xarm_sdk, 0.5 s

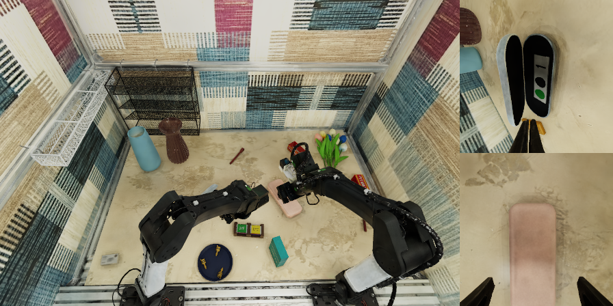R 341 -178 85, 36 15 -92, 41 -91 1, 86. L 285 108 92, 46 50 -73, -50 -53 -68, 3. Camera -108 54 875, 63 0 -77, -1 -100 -1
right.set_servo_cartesian([341.3, -177.6, 85.0, 179.3, -23.0, 24.7])
right.set_gripper_position(795)
left.set_servo_cartesian([284.6, 107.8, 92.1, -137.1, 0.3, -43.0])
left.set_gripper_position(25)

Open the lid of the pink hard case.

right.set_servo_cartesian([341.3, -174.8, 72.9, 179.2, -20.9, 25.3])
right.set_gripper_position(789)
left.set_servo_cartesian([298.7, 110.4, 79.5, -137.2, -1.3, -44.2])
left.set_gripper_position(23)
